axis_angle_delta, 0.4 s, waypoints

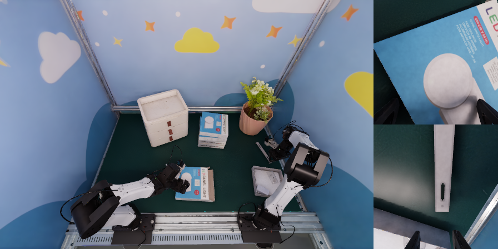R 315 -479 61, -1 1 -100, 28 -96 -2, 37. L 191 79 37, 35 -49 -80, -51 -82 27, 93. Camera -127 59 897, 65 -1 -76, 0 -100 1

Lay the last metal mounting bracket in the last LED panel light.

right position: 0.1 -0.3 0.0; rotation: -0.99 0.13 -0.03 0.9; gripper: 3.8
left position: -1.3 1.9 -2.0; rotation: 0.88 0.48 0.00 5.9; gripper: 9.3
